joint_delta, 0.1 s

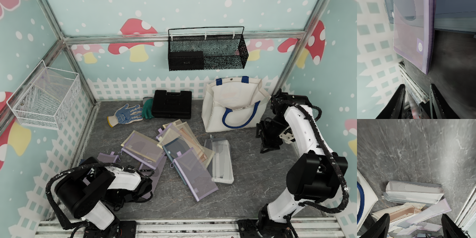R joints -8 95 91 -87 -9 84, 286 -314 195, 1 16 -99, -100 4 -1, 69. L joints -41 90 26 -64 -46 -45, 124 359 44, 12 84 -54, -11 -52 -84, 30. Camera -150 27 886, 64 0 -77, -1 -100 -1

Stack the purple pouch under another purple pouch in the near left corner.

R500500500500500500501 L462470511503457550501
